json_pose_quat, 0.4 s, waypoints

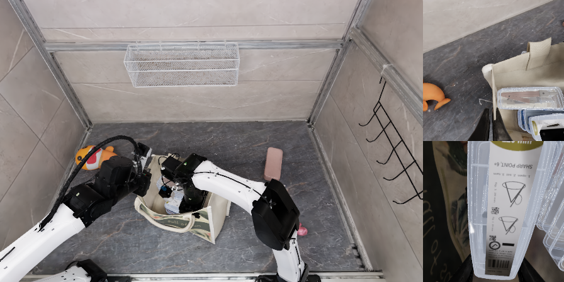R 214 -1 118, -3 2 -100, 96 -28 -4, 49. L 294 153 235, 76 -24 -61, -39 -91 -13, 3. Camera -130 -61 886, 65 0 -76, 0 -100 -1
{"right": {"position": [0.214, -0.001, 0.118], "rotation": [0.018, -0.800, -0.600, 0.008], "gripper": 0.049}, "left": {"position": [0.294, 0.153, 0.235], "rotation": [0.030, 0.871, -0.210, 0.443], "gripper": 0.003}}

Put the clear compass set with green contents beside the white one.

{"right": {"position": [0.218, -0.021, 0.264], "rotation": [0.078, -0.856, -0.493, -0.131], "gripper": 0.042}, "left": {"rotation": [0.031, 0.871, -0.211, 0.442], "gripper": 0.000}}
